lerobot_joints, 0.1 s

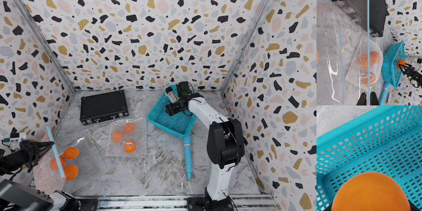R joints 14 113 92 -38 -10 -16, 473 -155 127, 45 30 -84, 54 -84 -1, 70. L joints 62 70 58 -82 60 16, 206 385 220, 75 -45 -49, 31 -41 86, 3. Camera -57 -55 792, 64 -2 -77, -1 -100 2
{"right_j1.pos": 13.6, "right_j2.pos": 113.4, "right_j3.pos": 91.6, "right_j4.pos": -37.6, "right_j5.pos": -10.2, "right_j6.pos": -15.9, "right_grip.pos": 74, "left_j1.pos": 62.2, "left_j2.pos": 70.5, "left_j3.pos": 57.7, "left_j4.pos": -81.8, "left_j5.pos": 60.3, "left_j6.pos": 16.0, "left_grip.pos": 3}

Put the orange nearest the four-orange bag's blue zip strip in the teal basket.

{"right_j1.pos": 12.4, "right_j2.pos": 117.8, "right_j3.pos": 91.3, "right_j4.pos": -30.8, "right_j5.pos": -10.7, "right_j6.pos": -15.8, "right_grip.pos": 69, "left_j1.pos": 62.2, "left_j2.pos": 70.5, "left_j3.pos": 57.7, "left_j4.pos": -81.8, "left_j5.pos": 60.3, "left_j6.pos": 16.0, "left_grip.pos": 0}
